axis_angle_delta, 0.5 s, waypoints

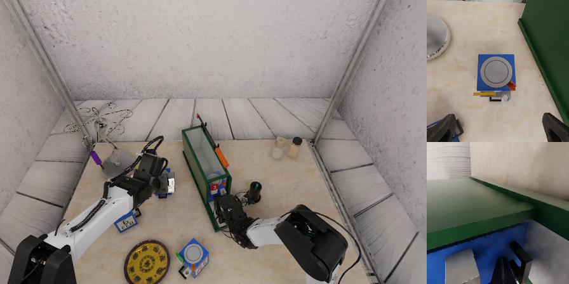R 391 -43 57, 83 31 -46, -43 -14 -89, 0. L 405 179 162, 65 0 -76, 4 -100 3, 94. Camera -75 5 863, 69 -4 -72, -4 -100 2

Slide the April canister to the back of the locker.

right position: 3.1 1.1 -0.2; rotation: -0.40 0.14 0.91 1.1
left position: 0.4 0.1 -2.1; rotation: 0.34 0.94 0.00 2.8; gripper: 9.4
